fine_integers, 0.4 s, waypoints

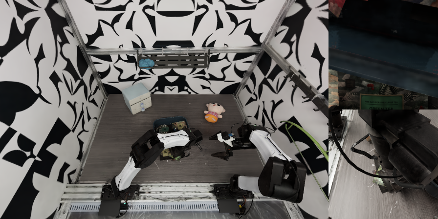R 183 -189 185, 7 91 -40, 100 -8 0, 86. L 242 -11 22, 22 22 -95, 36 -92 -13, 76. Camera -124 71 883, 63 -1 -78, -1 -100 0
18347,-18853,18460,-15783,-14537,-10296,8639,24206,-1136,2240,-28942,-5199,-3873,7622

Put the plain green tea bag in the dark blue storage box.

18332,-18852,18466,-15799,-14519,-10274,8776,22830,-1917,7571,-28640,-5114,-3457,7558
